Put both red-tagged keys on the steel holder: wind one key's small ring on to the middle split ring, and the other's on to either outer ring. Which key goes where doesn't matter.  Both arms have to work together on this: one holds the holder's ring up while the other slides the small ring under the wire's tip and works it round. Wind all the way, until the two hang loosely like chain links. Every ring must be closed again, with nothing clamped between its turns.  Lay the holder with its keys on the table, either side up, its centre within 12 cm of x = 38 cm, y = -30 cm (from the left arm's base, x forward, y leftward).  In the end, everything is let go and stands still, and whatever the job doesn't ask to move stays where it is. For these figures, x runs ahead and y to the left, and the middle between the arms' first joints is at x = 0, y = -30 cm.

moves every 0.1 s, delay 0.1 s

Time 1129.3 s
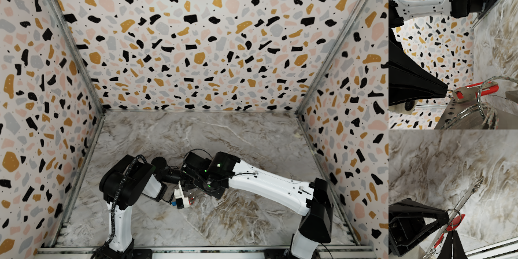C550 R515684334498596529587516453003 L516685338598497478503600504002

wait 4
R500500499
R501500498
R501500498501500500514
R502500498500500500509
R503500498500500500505
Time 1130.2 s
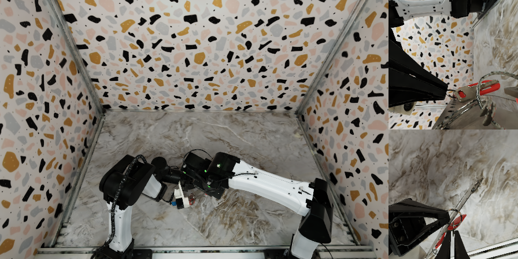C550 R515683335498595530587517453013 L516685338597497478503600504002

R505501496
R508497493498501498500
R510493490498501498500
R511487487498500498500
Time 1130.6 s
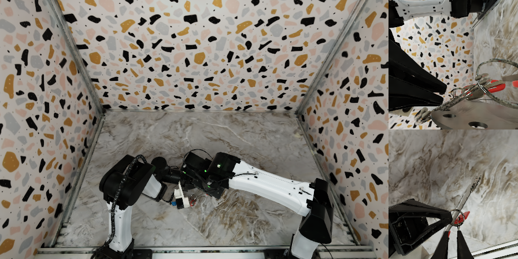C550 R515683334498595531587517453012 L516685338597497478503600504002

R510480486499499499500
R510482493502494500500
R511489499504490499500
R516497505506485497500
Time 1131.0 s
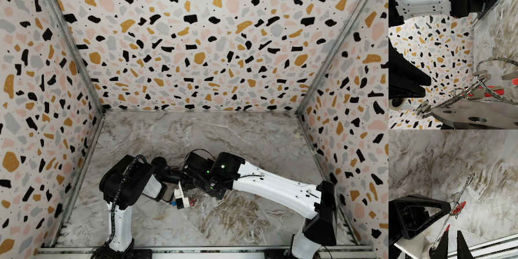C550 R516677333494594534588521458012 L516685338597497478503600504002

R519505508508482496500
R523507511510478495500
R524506515513475495500
R525504516514472496500
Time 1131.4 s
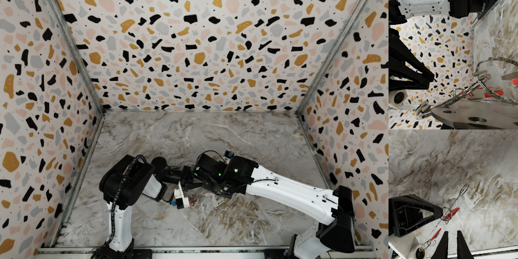C550 R523678335491591540594520474012 L516685338597497478503600504002

R524504517515470496500
R523504517516469496500
R521504516516468496500
R520505515516468496500
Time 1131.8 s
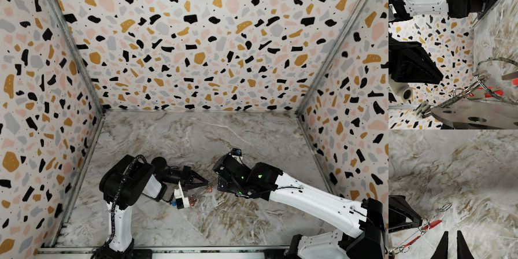C550 R534679340484585550598518501012 L516685338597497478503600504002

R518505514515467496500
R516506512515466497500
R514505511515465498500
R513505510514465498500
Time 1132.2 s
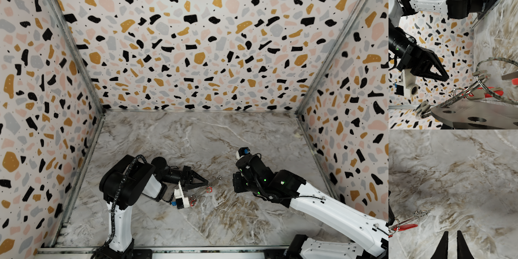C550 R545681344475579557596511527012 L516685338597497478503600504002

R511504510514465499500
R508504509513468499500
R507505506513470500500
R504504505511474501500
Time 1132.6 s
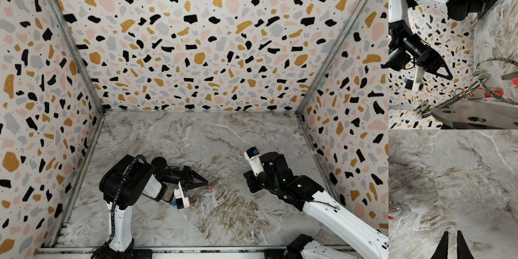C550 R555683349465573559587502549012 L516685338597497478503600504002

R504504504509477502500
R501503503506483502500
R499503501504488503500
R494502499503491503500
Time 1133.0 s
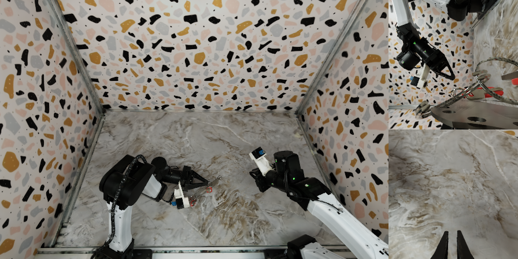C550 R559684351461571559582499557012 L516685338597497478503600504002

R492502498502492503500
R491502498501493504500
R492502498501494504500
R492503498500495504500
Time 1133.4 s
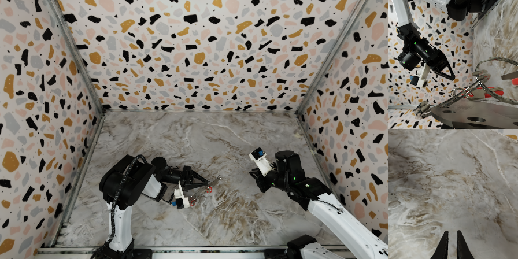C550 R559683351459570558580498559012 L516685338597497478503600504002

R492503497500495504500
R494502498500496503500
R495501499500497502500
R497500500
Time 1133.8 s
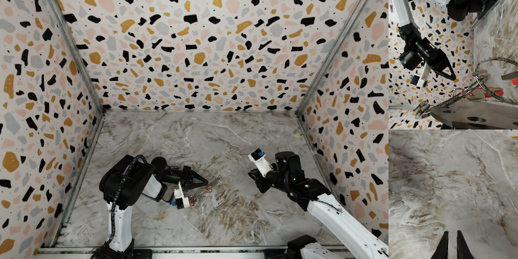C550 R557684350455569557578500562012 L516685338597497478503600504002

hold
hold
R501502499
R501502499
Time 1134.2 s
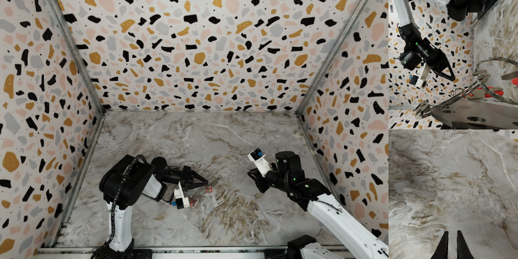C550 R557684350454569557578500563012 L516685338597498478503600504002

R501502499
R501502499
R501502500
R501502500
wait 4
L500501502499499500500
L500502504498497500500
L500502507495494502500
L499503510493491503500
L498504513491487505500
L497503516492485506500
L496504519491482508500
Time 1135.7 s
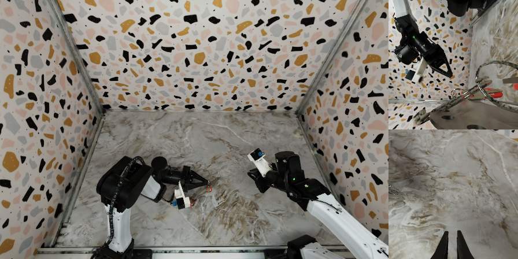C550 R557684351454569557578500563012 L516686340599500486499600495002

L495505521491481510500
L494507520490481512500
L493508519491481513500
L492509518491482515500
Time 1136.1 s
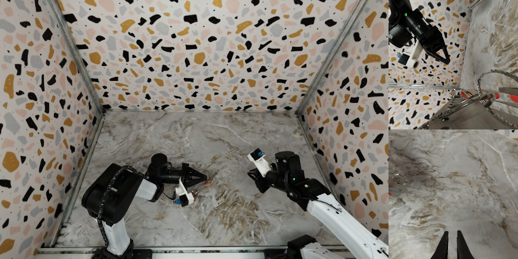C550 R557684350454569557578500563012 L515684345600509502492599486002

L492510517491482516500
L492509517492483517500
L493505518494484518500
L494500519496486519500
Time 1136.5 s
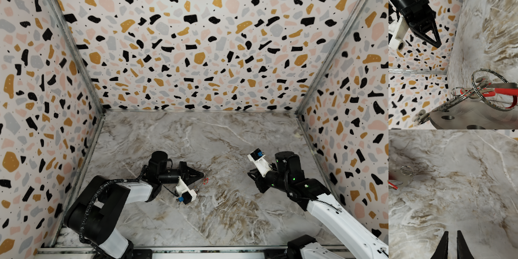C550 R557684350454569556578500563012 L511687349595525518480594474002

L495498518497487520500
L495498516498488521500
L494498515498489521500
L494497514498490522500
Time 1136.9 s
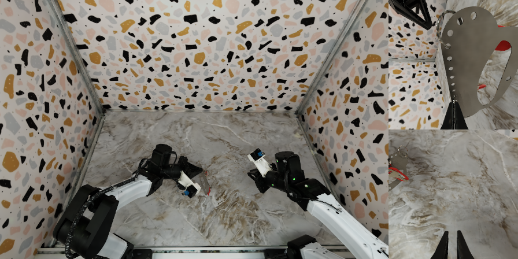C550 R557684350454569556578500563012 L510686353586544527466588467002

L493495515499491523500
L494492515500492523500
L494491515500493523500
L495492515500495522500
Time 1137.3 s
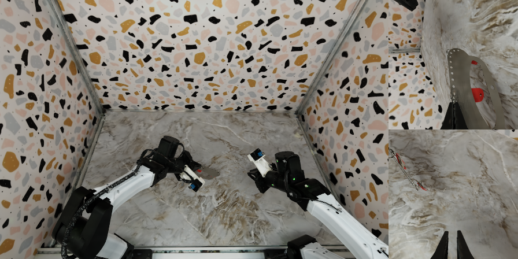C550 R557684350454569556578500563012 L509683358572561533451578461002

L497495515500496522500
L499497514501497518500
L501496512501499515500
L502494510502500509500
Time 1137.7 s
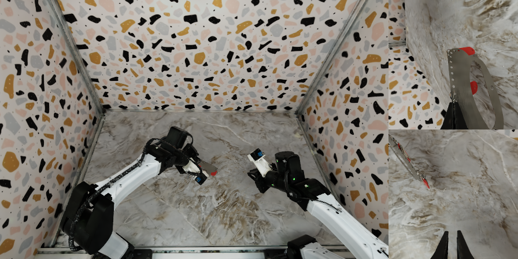C550 R557684350454569556578500563012 L508681362557575534438566457002

L505491510503501505500
L506492508504501502500
L507493507504502501500
L507493506504502500500
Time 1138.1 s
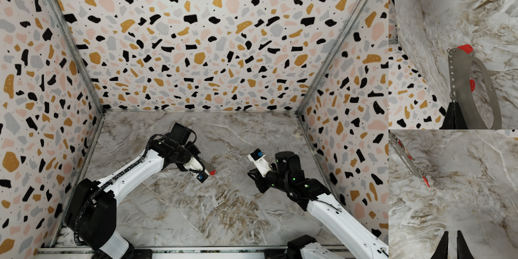C550 R557684350454569556578500563012 L508681362554577534436564457002

L507493507504502500500
L507492507504502499500
L508491507504502499500
L507492506504502499500
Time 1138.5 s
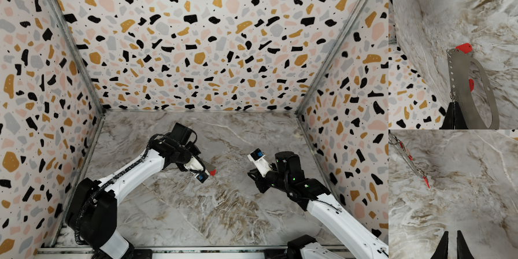C550 R557684350454569556578500563012 L508680363554577534436564458002

L505494505503502499500
L502497503
L501498503
L501498502
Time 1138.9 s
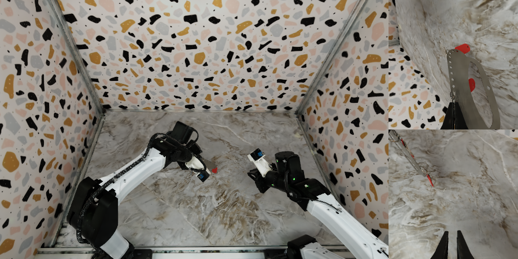C550 R557684350454569556578500563012 L509679363554576535435565460002

L501498502
L501499502
L500499501
hold
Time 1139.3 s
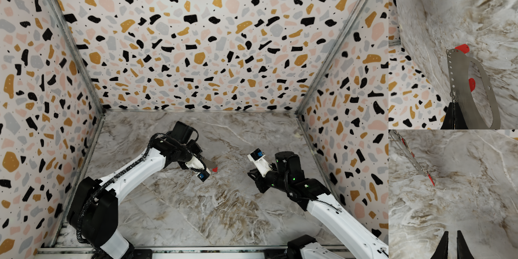C550 R557684350454569556578500563012 L510679364555576535435565461002

hold
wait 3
L499504502497496504500
L497509505493492508500
L499513511490492512500
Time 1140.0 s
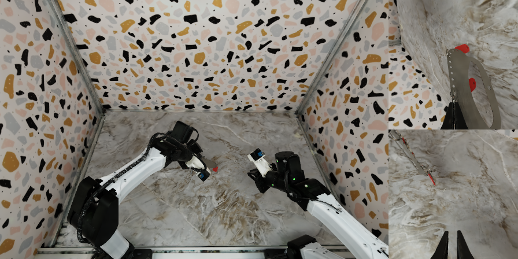C550 R557684350454569556578500563012 L510679365554576536435564460002

L499518513487494515500
L499523515486495516500
L497525514485495517500
L495527508486496516500
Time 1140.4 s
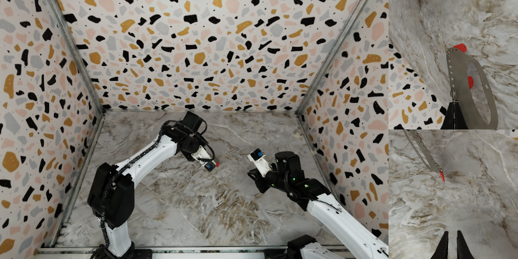C550 R557684350454569556578500563012 L514682374544584531431554452002

L493528503488496515500
L488530496489496514500
L487530493490496513500
L486530490491496512500
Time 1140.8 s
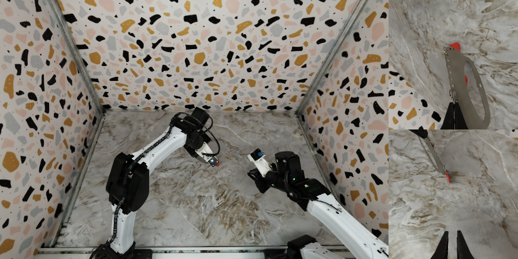C550 R557684350454569556578500563012 L514688378535590525427543447002

L486529488491496510500
L486527485492496510500
L486528482491496510500
L485530477491496510500
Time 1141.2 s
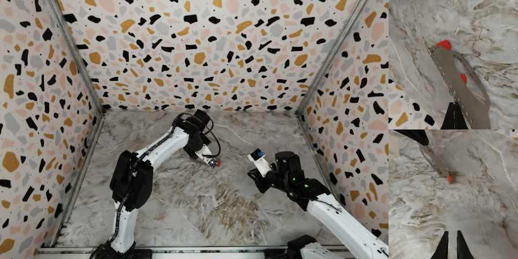C550 R557684350454569556578500563012 L513693377531592522426538444002

L484531473491495509500
L483530470492495509500
L483525470493495508500
L482523469493496508500
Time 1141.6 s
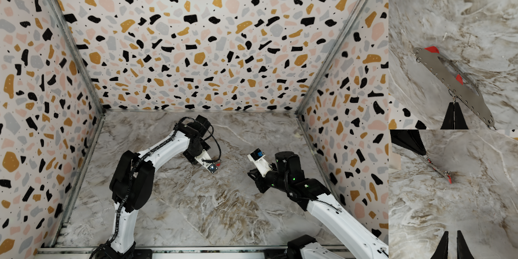C550 R557684350454569556578500563012 L512697373529593521427536442002

L480527468492496509500
L479531470492495509500
L479531472493495508500
L483522478496495506500
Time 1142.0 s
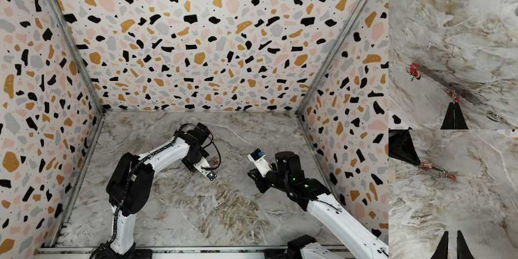C550 R557684350454569556578500563012 L509705366525596515426529439002

L487514482499496504500
L489506486500496503500
L490505487500496503500
L490506488499496503500
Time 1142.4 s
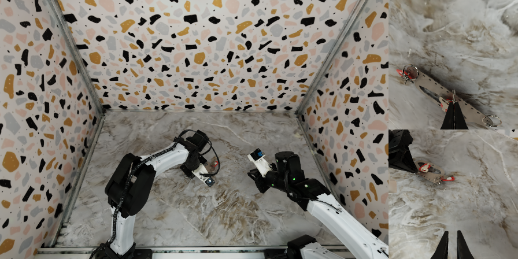C550 R557684350454569556578500563012 L508709363524596516428528437002

L489508486498497504500
L489507487498497504500
L488507486498497504500
L487507485497497504500
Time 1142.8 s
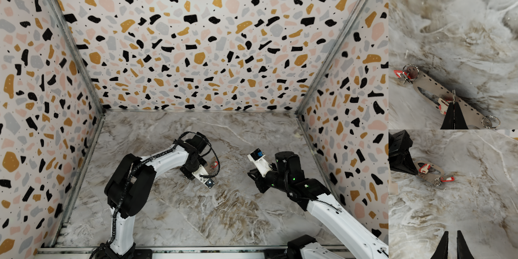C550 R557684350454569556578500563012 L508711363524596516428529436002

L487508484497498505500
L488505486497498505500
L489503487498498504500
L489502488498498504500
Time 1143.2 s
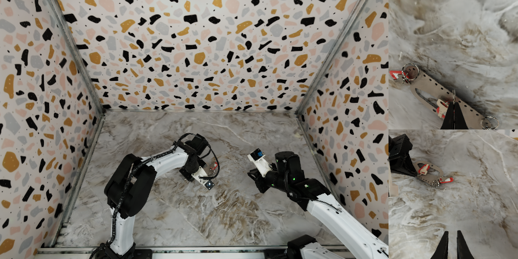C550 R557684350454569556578500563012 L507713362524596515429528436002

L489502488498498505500
L489501488497498505500
L489501488497498505500
L489501488497499504500
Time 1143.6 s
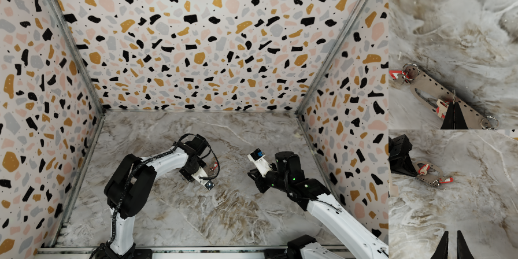C550 R557684350454569556578500563012 L507713361523596516429528435002

L491502490497499504500
L494502493498499503500
L497502497
L499502499
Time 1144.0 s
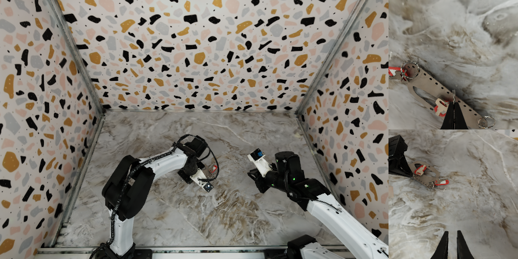C550 R557684350454569556578500563012 L505713359520597514429524434002

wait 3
L501502501
L501503501
L501504501
L500506500
L500505500
L501504501
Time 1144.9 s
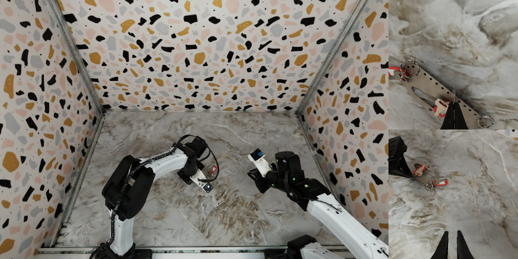C550 R557684350454569556578500563012 L504714358519597513429523434002

L502502503
L502502503
L503502503
L502502503
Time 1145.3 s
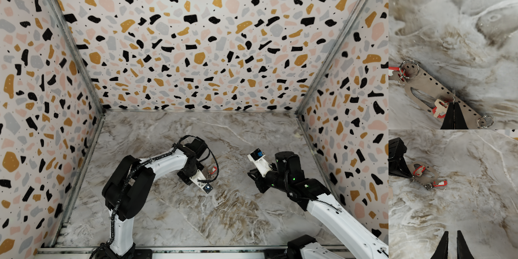C550 R557684350454569556578500563012 L504714358519597514429523434002

L502502502
L501502501
L500502500
L500502500
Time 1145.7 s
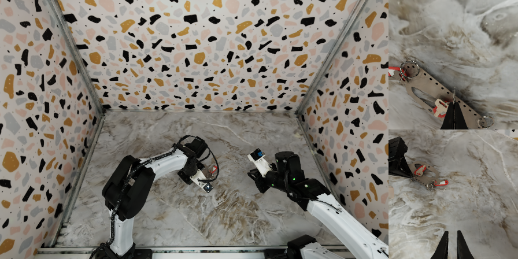C550 R557684350454569556578500563012 L505714359520597515429524434002

L500502500
L500502500
L500502500
hold
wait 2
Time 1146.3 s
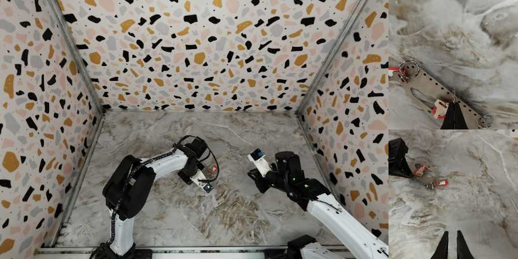C550 R557684350454569556578500563012 L505714359519597514429524434002

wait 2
L500500500
L500501500
L500502500500501499514
L500501500500501499506
hold
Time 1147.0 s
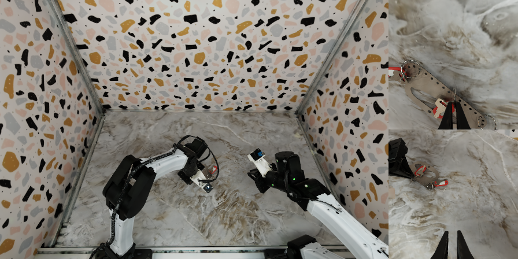C550 R557684350454569556578500563012 L505714359520597514429524434011

L500502499
L500502498
L500502498
L500502498
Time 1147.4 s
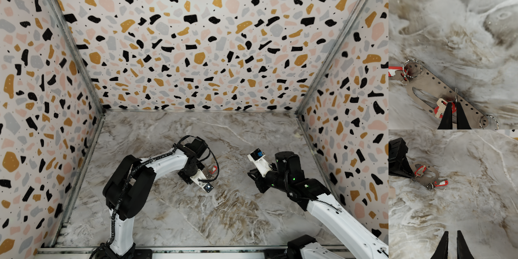C550 R557684350454569556578500563012 L505714359520597515429525434006

L499502498
hold
hold
hold
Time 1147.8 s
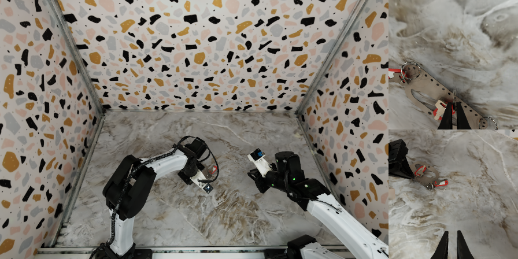C550 R557684350454569556578500563012 L505715358520597514428524435006

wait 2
L502499497495500497500
L503499494491501493500
L503499494486501489500
L502497496484501487500
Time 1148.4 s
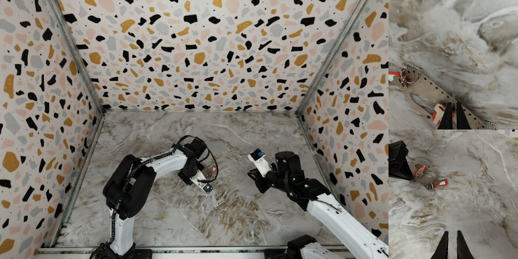C550 R557684350454569556578500563012 L505716357525596508429524433006

L504494498483501485500
L506492498483501483500
L506491498482501481500
L505491497481501480500
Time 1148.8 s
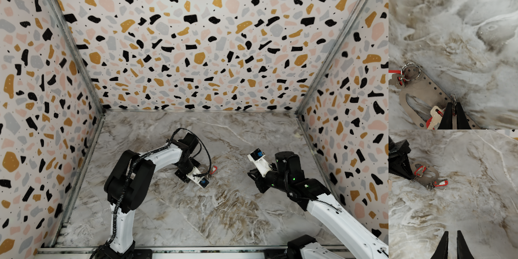C550 R557684350454569556578500563012 L505716358539592493434523428006

L505491497481500480500
L505491497482500480500
L505491497484500481500
L505491497485500482500
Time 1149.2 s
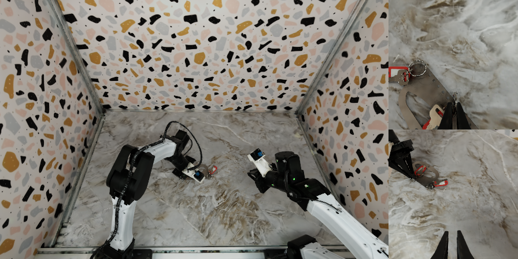C550 R557684350454569556578500563012 L504716359555581480440522423006

L504492498487500484500
L503493499489500487500
L502494499493500491495
L501495499495500496495
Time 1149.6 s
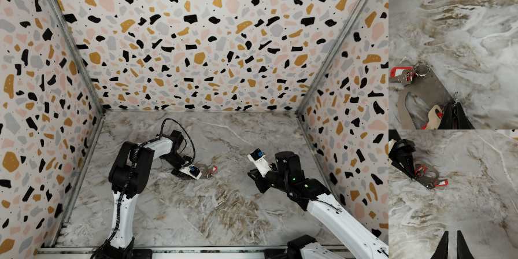C550 R557684350454569556578500563012 L504716360565571474443522421003

L501496499497500498500
L501496498497500499500
L501496498497500499500
L501496498497500499500
L501496498497500499505
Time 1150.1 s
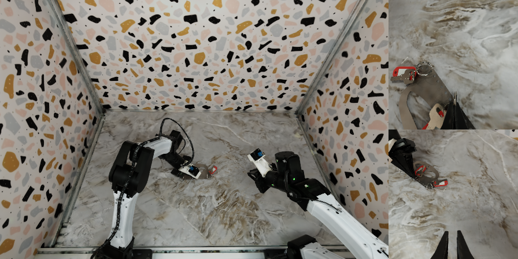C550 R557684350454569556578500563012 L504716360565571473443522421002

L501496498497500499500
L501496499
L501496499
L501497500
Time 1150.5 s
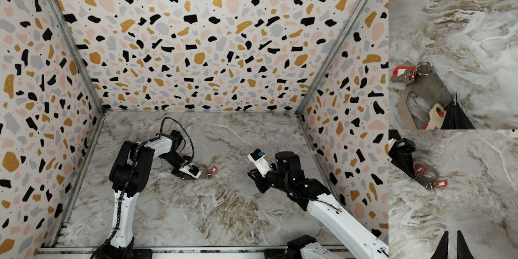C550 R557684350454569556578500563012 L505716359565570472443520420002

hold
hold
hold
hold
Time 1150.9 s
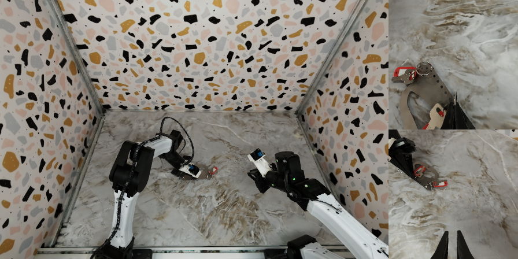C550 R557684350454569556578500563012 L505715359565570472443520420002

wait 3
L498501502504500504500
L497501503507500509500
L497501504510500513500
L495500505513499517500
L497497505517499519500
L496497504519499521500
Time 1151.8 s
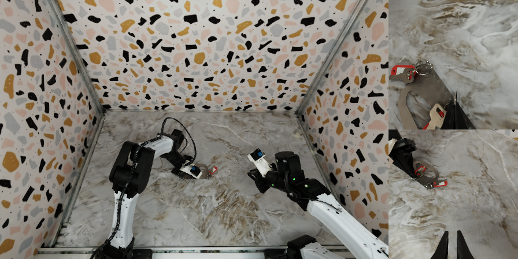C550 R557684350454569556578500563012 L505716360558578476440521423002

L494498505520498522500
L493498506521498522500
L492498507523497523500
L492496508524497523500
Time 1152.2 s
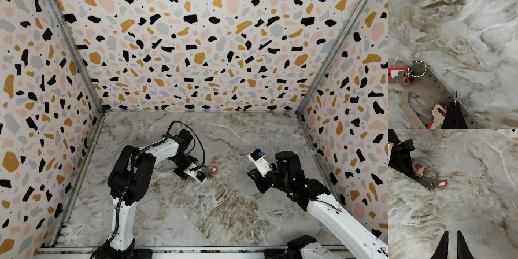C550 R557684350454569556578500563012 L505716359542590488434521428002

L493495509525496522500
L492494510526495522500
L491493510527493521500
L490493511528491521500
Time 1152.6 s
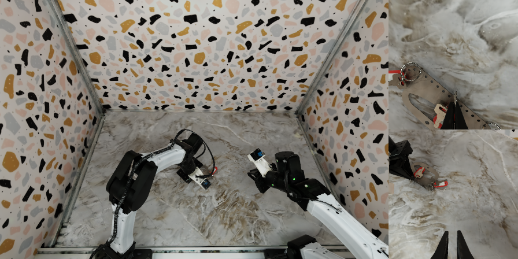C550 R557684350454569556578500563012 L505716358525597505429521433002

L491492510527489520500
L491492511527488519500
L491492510525488518500
L491492509524488516500
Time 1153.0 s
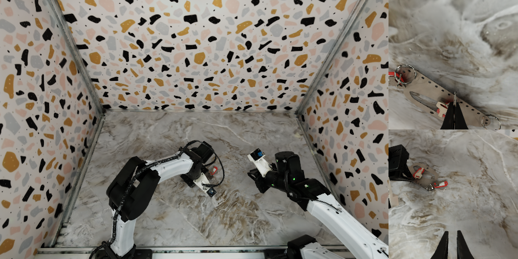C550 R557684350454569556578500563012 L506715357505597526427521435002

L492493508520490513500
L494494507517492510500
L495495507514494507500
L495496507512494506500
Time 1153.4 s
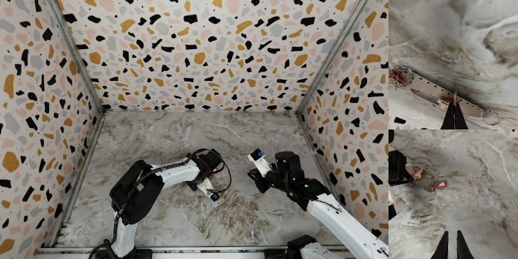C550 R557684350454569556578500563012 L506715356497594534427521435002

L494497507510495504500
L494498507509495503500
L494498507508496503500
L495498507508496503500
